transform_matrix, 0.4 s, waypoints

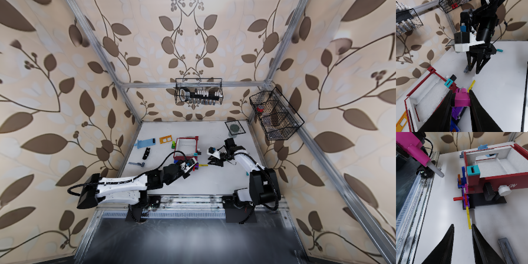R 227 -126 136, 1 82 -57, 99 -10 -12, 30. L 176 -17 223, 65 -68 -34, -76 -56 -33, 27. Camera -140 -64 896, 64 2 -77, 1 -100 -2
right matrix: 0.151 0.988 0.013 0.227 0.558 -0.096 0.824 -0.126 0.816 -0.117 -0.566 0.136; gripper: 0.030
left matrix: -0.034 -0.759 0.650 0.176 -0.479 -0.558 -0.677 -0.017 0.877 -0.335 -0.345 0.223; gripper: 0.027

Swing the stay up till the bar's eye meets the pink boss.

right matrix: 0.022 1.000 0.016 0.234 0.505 -0.025 0.863 -0.148 0.863 -0.011 -0.505 0.050
left matrix: -0.423 -0.505 0.752 0.171 -0.846 -0.077 -0.527 -0.015 0.325 -0.860 -0.395 0.171; gripper: 0.000
